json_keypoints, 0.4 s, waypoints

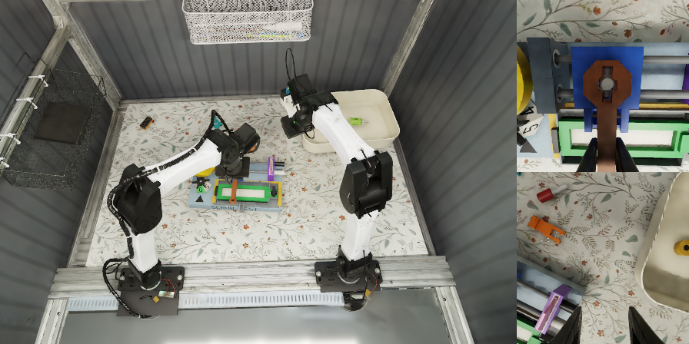R 431 -157 181, 40 15 -90, 38 -93 1, 43. L 308 37 110, 24 -1 -97, -9 -100 -1, 14. Camera -182 -48 959, 50 1 -86, -3 -100 -3
{"right": {"points": [382.7, -175.5, 289.6, 419.1, -128.1, 180.9, 442.9, -186.4, 181.6]}, "left": {"points": [279.3, 38.4, 227.0, 306.2, 20.2, 110.2, 309.3, 54.4, 110.6]}}

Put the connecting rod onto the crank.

{"right": {"points": [382.8, -175.6, 289.6, 419.1, -128.2, 180.8, 442.9, -186.6, 181.6]}, "left": {"points": [279.0, 38.8, 215.7, 306.7, 27.6, 99.1, 308.5, 47.5, 99.3]}}
